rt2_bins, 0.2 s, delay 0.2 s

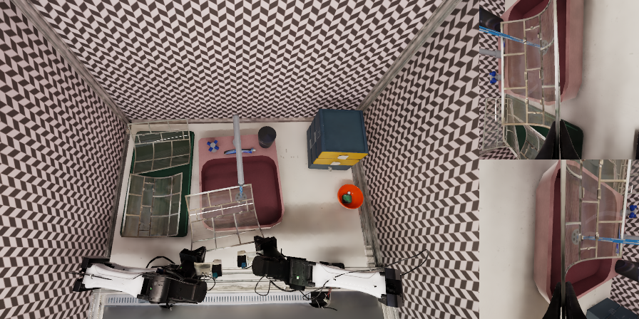R 127 -35 176, 55 40 -73, 77 9 63, 2. L 94 164 189, 60 -39 -70, -77 -7 -63, 2. Camera 89 27 1150, 35 0 -94, -1 -100 0

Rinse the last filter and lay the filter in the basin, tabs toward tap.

0 144 115 126 128 120 122 255 149 115 125 127 121 121 255
